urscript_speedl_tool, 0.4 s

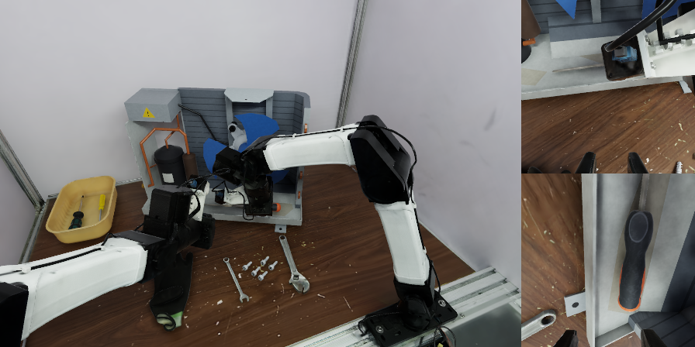R 4 554 596, 12 88 46, 4 -47 88, 41. L -136 506 488, 21 55 81, 97 0 -25, 23. Camera 657, 0 59 80, 100 0 0

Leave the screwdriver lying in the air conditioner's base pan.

speedl(in_tool([-0.052, -0.032, -0.095, -0.01, 0.02, -0.01]), a=5) # right
rq_move(141) # right
speedl(in_tool([0.000, 0.000, 0.000, 0.00, 0.00, 0.00]), a=5) # left
rq_move(191) # left
